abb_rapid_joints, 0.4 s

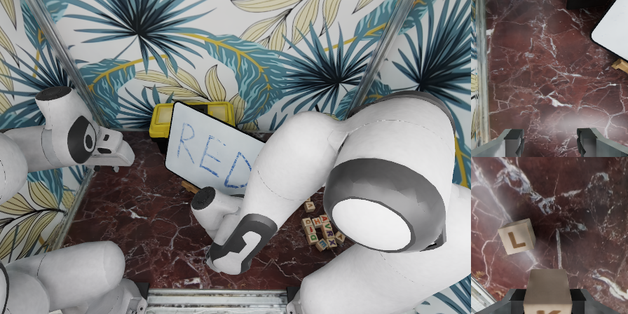R joints 16 6 40 -161 -16 146 55, 163 -53 79, -10 -30 -95, 88 -47 6, 29. L joints 17 -33 -10 -163 -6 131 59, 329 354 263, 0 0 -100, 0 -100 0, 44. Camera -102 -45 882, 62 0 -79, 2 -100 2
T_ROB_R: MoveAbsJ [15.9,6.0,40.1,-161.1,-16.0,146.5,54.8], vmax, fine, tool0;
T_ROB_R: g_MoveTo 29.2;
T_ROB_L: MoveAbsJ [17.2,-32.9,-9.5,-163.3,-6.5,130.8,58.6], vmax, fine, tool0;
T_ROB_L: g_MoveTo 43.7;

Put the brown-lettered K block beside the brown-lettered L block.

T_ROB_R: MoveAbsJ [25.2,25.5,36.8,-140.3,-27.7,133.0,56.4], vmax, fine, tool0;
T_ROB_R: g_MoveTo 0.0;
T_ROB_L: g_MoveTo 43.5;
